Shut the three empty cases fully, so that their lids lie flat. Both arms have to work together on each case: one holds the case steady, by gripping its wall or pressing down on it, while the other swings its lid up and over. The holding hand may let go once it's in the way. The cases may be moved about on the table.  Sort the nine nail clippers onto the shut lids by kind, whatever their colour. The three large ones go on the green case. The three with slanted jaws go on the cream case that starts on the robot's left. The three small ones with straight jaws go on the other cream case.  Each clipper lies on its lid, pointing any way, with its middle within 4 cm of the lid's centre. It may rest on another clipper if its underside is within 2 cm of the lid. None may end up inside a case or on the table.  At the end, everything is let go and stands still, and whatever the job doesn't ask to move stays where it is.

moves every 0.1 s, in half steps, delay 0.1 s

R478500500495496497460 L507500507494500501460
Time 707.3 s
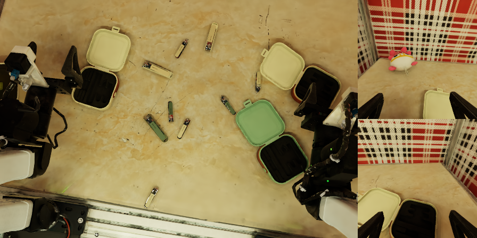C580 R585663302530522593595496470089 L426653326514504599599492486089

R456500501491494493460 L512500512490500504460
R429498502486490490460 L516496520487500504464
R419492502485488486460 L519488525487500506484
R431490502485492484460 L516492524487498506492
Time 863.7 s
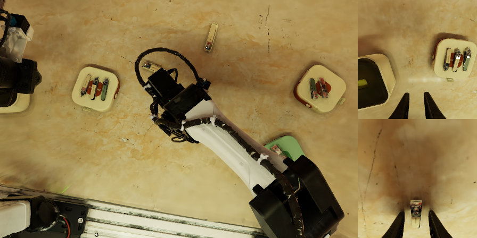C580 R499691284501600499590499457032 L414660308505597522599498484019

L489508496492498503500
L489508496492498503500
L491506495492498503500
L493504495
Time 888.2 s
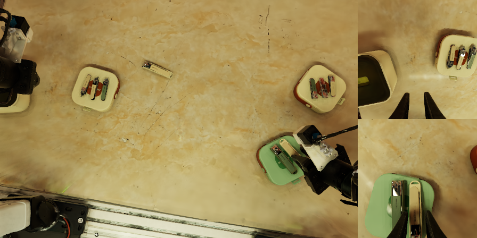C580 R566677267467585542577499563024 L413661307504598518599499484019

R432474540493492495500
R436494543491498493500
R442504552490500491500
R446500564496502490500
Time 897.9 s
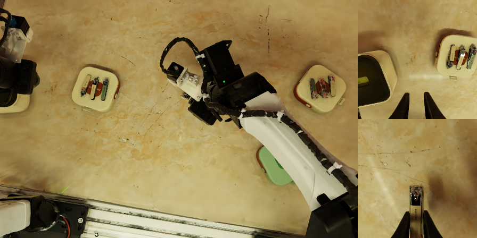C580 R508678297470594517554503584017 L413661307504598518599499484019

R562466461511516504490
R562468459511516504490
R562468459511516504490
R564470457511516504490
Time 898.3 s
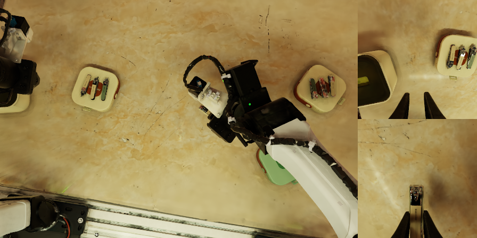C580 R518677288471594520561502579017 L413661307504598518599499484019

R563472455511514504490
R565474454509514505490
R563478453509514503490
R563480451507512503490
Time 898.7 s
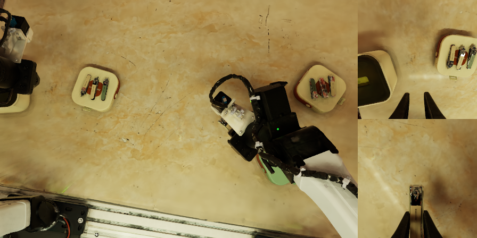C580 R529676279473593524567501574017 L413661307504598518599499484019

R562482447507510503490
R565484442505510503490
R562490437503508504490
R560496433501506504490
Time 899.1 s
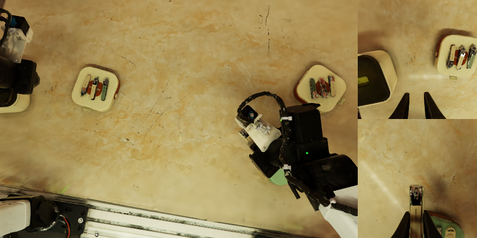C580 R541675272475592530574498567017 L413661307504598518599499484019

R554502434
R532500452499498504490
R522508460499496504490
R514512465499496504490
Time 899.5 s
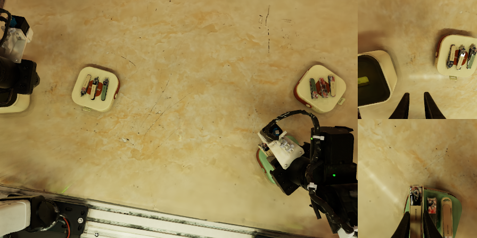C580 R551675264477592532578498563017 L413661307504598518599499484019

R516516463
R515512471503498504490
R508506478503496506490
R500506486503494506490
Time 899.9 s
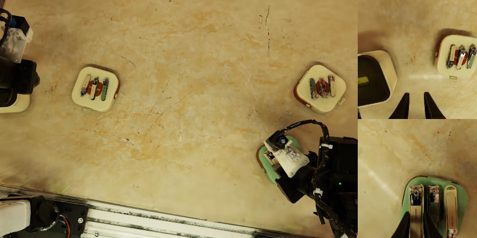C580 R555679259478593530579499562017 L413661307504598518599499484019

R495506493503494506490
R491508497505494505490
R492510499505496505490
R492510503505498505490
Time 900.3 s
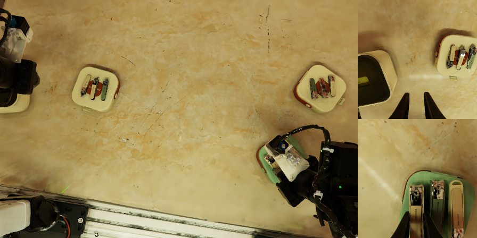C580 R555682257477593530578499562017 L413661307504598518599499484019

R493506505505498505490
R493500505505498505490
R494498503503498506490
R494498499
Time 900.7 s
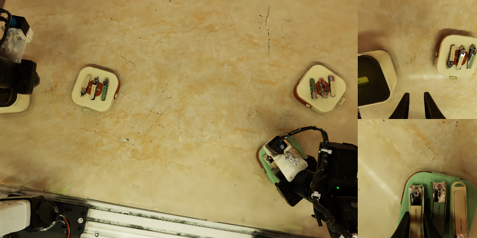C580 R555683258477592531578498563017 L413661307504598518599499484019

R494498499
R494498499
R494496499
R496496499
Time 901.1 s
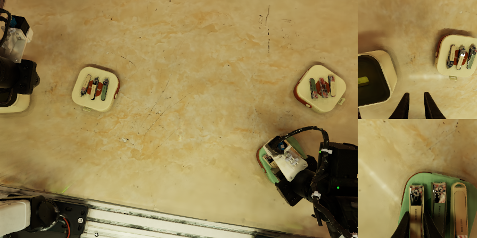C580 R555683258476592531578499563017 L413661307504598518599499484019

R498498498
hold
hold
hold
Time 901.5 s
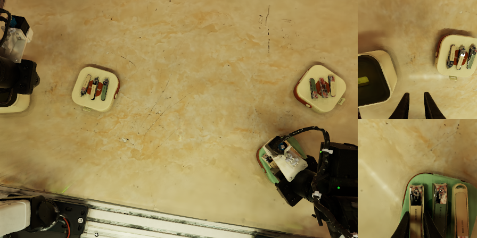C580 R555683258475592531577500563017 L413661307504598518599499484019

hold
R500498498500500498514
R500498498500500498506
R500500498500500498505
hold
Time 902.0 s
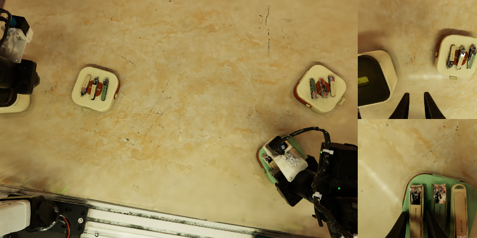C580 R555683258475591532577499563025 L413661307504598518599499484019

hold
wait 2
R507482495
R510460490
R522424488497506494500
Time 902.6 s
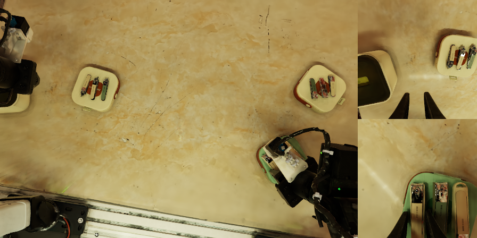C580 R555682257475592531577500563023 L413661307504598518599499484019

R531394493496508490500
R556388505491514485500
R576398507483518481500
R584438518479518481500
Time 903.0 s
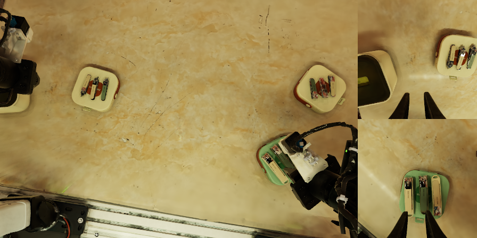C580 R560666259480592534581496558023 L413661307504598518599499484019

R582468527479514481500
R576492532479512483500
R555492525487506486500
R557490537493506485500
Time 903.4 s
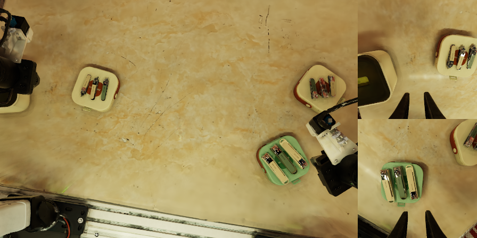C580 R572661264490596525586496550023 L413661307504598518599499484019

R558492541496506487500
R563492546496508487500
R558494543498508486500
R542492533502504487500
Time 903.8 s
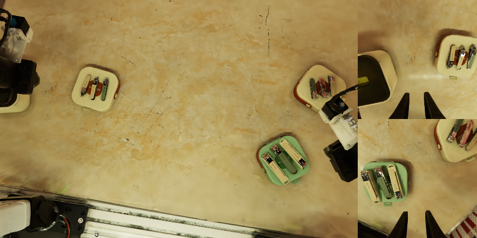C580 R580661269496598520588494547023 L413661307504598518599499484019

R536490532502502489500
R534490531503502491500
R536492532503502493500
R533494529503502493500
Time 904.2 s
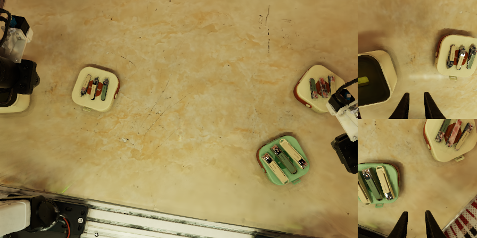C580 R584660272500598520589491545023 L413661307504598518599499484019

R531494527503502493500
R527492528503502493500
R529492528503502493500
R529494526503502493500
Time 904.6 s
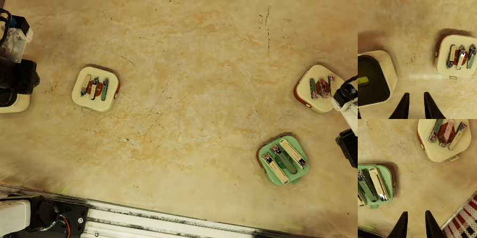C580 R586661274501598519589491544023 L413661307504598518599499484019

R524494522503500495500
R519494519503500495500
R515492518503500495500
R515492516503500495500
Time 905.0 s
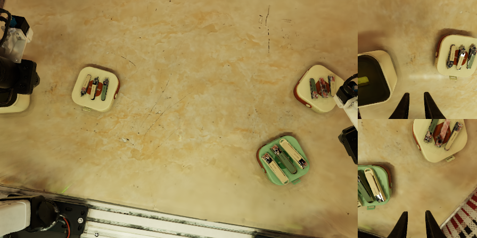C580 R588661275502598519590490543023 L413661307504598518599499484019

R515494516
R513494514
R512496512
R507498507
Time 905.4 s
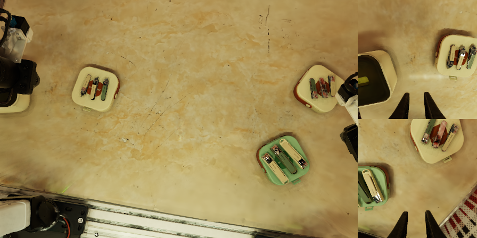C580 R589660276503598519589489543023 L413661307504598518599499484019

R505498505
hold
hold
hold
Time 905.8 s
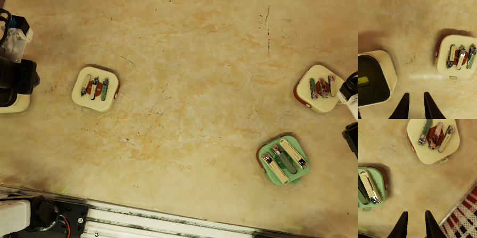C580 R589660277504598520589488543023 L413661307504598518599499484019

hold
hold
hold
hold
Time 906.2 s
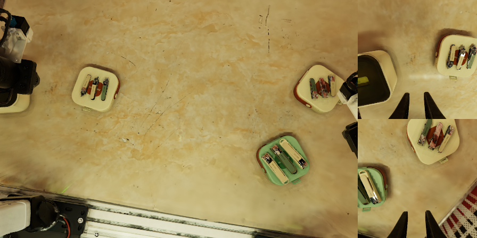C580 R589660277504598520589488543023 L413661307504598518599499484019

hold
hold
hold
hold
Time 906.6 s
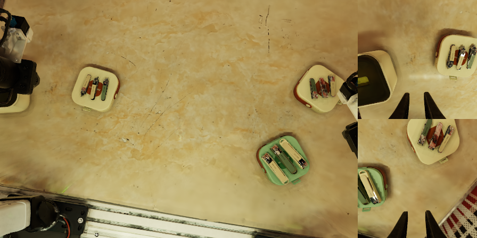C580 R589660277504598520589488543023 L413661307504598518599499484019

hold
hold
hold
hold
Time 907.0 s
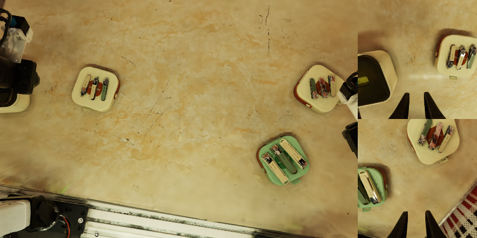C580 R589660277504598520589488543023 L413661307504598518599499484019

done
